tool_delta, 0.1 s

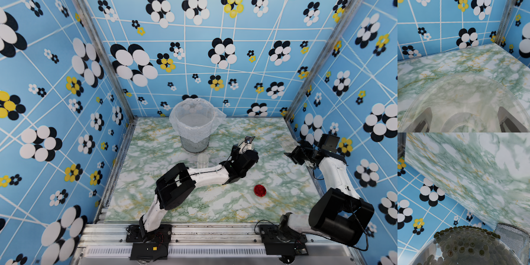R 470 704 467, -21 67 71, -66 43 -61, 64. L 237 696 471, 36 31 88, 93 -3 -37, 74. Camera 881, 0 77 64, 100 0 0

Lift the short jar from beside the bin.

R506481502508504498459 L464502507511506496459
